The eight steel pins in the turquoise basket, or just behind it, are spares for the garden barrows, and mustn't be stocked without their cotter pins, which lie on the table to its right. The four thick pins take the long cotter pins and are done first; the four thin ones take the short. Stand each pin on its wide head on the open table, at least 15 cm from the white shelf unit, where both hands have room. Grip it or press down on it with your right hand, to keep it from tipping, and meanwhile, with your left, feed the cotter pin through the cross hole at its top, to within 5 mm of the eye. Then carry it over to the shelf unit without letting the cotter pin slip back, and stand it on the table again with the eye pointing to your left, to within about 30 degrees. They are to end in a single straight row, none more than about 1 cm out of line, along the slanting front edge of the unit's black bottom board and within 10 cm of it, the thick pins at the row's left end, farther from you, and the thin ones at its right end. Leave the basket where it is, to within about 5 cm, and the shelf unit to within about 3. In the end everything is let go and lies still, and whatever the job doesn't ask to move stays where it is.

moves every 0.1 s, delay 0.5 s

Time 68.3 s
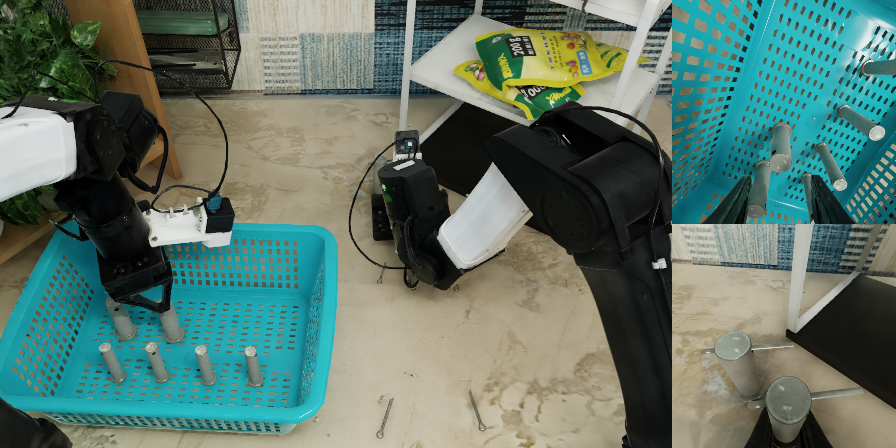C546 R522675432499535594600493504019 L448655372516598507535501406046

R504502502
R503501502
R502501501
R502501500
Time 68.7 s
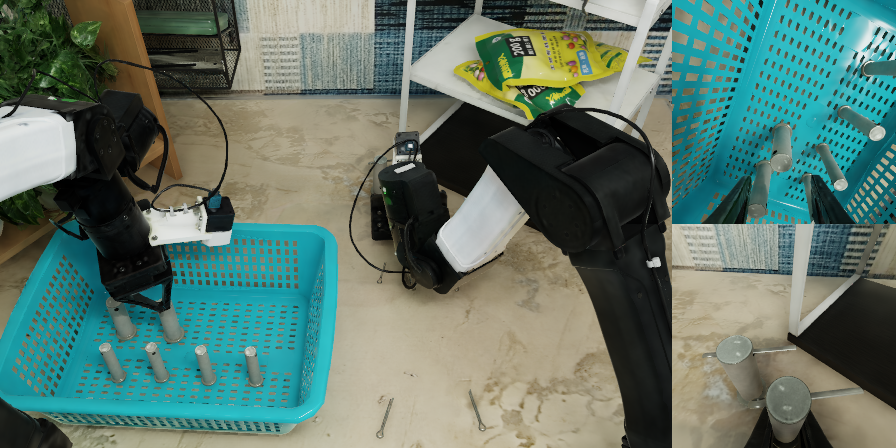C546 R522675432499534594600494504019 L448655372516598507535501406046

R502501500
R501501499
R501501499
hold
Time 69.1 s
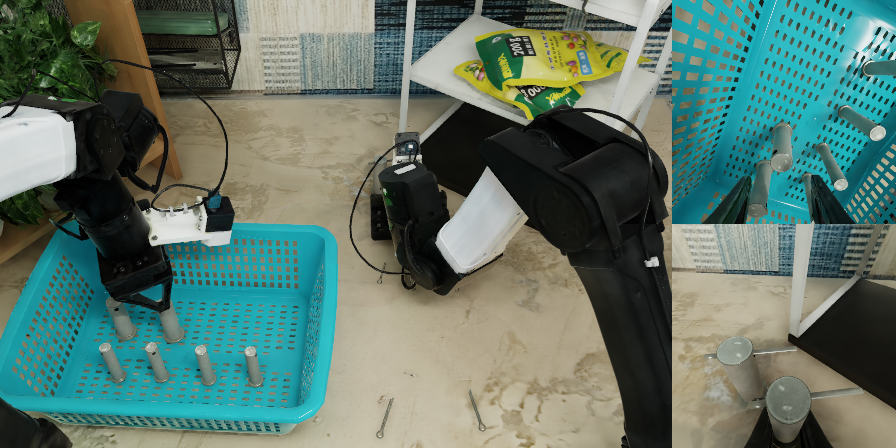C546 R522675432498533594600495504019 L448655372516598507535501406046

hold
R501502499
hold
hold
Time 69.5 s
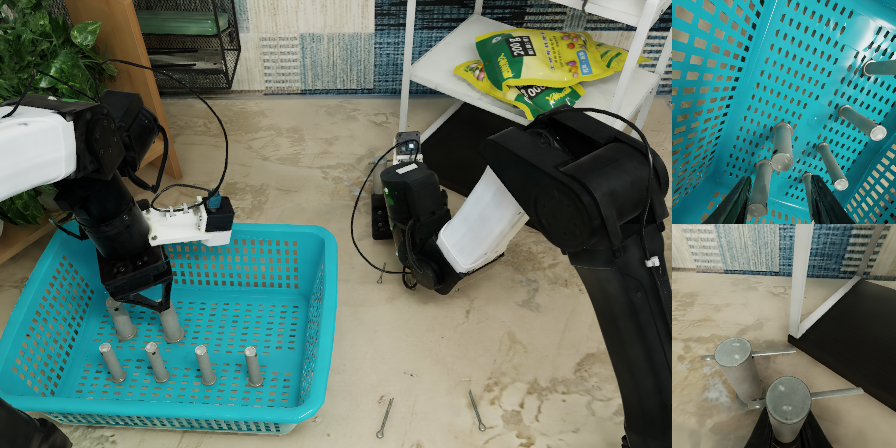C546 R522675433498533594600494504019 L448655372516598507535501406046

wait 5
R501501500499500500525 L500503500
R501501500499500500525 L500506500
R501501499499500500521 L500513500
L500520499
R499501498 L499527497499500500494
R499501498 L499530496498500500494
R500498493 L499527497
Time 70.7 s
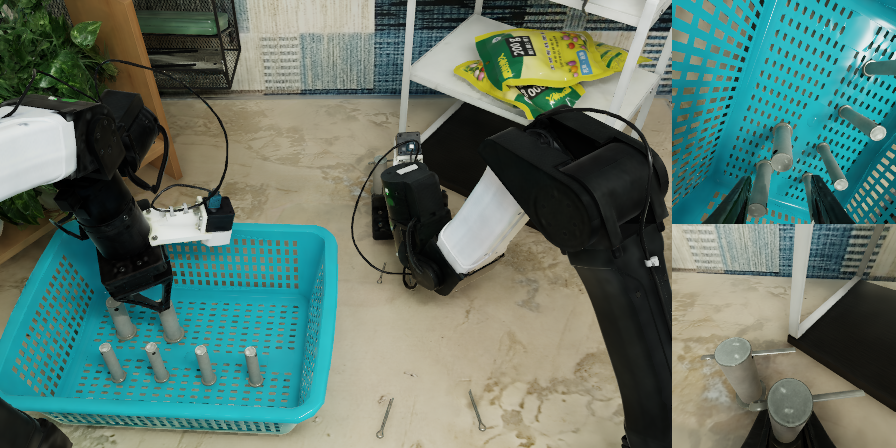C546 R522675433498532595600494504032 L448655372516598507535501406046

R500495488 L499523499
R502488478 L499517499
R501476473 L499514499
R507469466502494502507 L499511497
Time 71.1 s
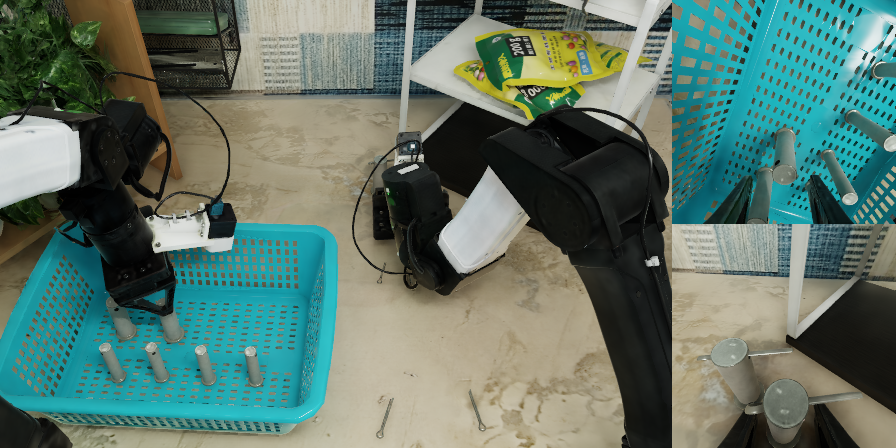C546 R523675433498532595600494504043 L448659372516598508535502406043

R513466463502489502507 L499509495
R528468461502479502500 L498508494
R535467461502470502500 L498508494
R543467461502463502500 L498508493
